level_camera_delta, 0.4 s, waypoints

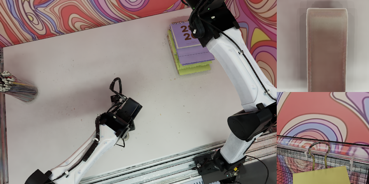R 40 300 464, -63 -23 75, 77 0 64, 48. L -71 764 89, -5 99 16, 97 1 24, 24. Camera 790, 0 96 29, 100 0 0

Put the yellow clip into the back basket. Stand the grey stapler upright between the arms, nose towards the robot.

R490486517508501507489 L500500500500500500487
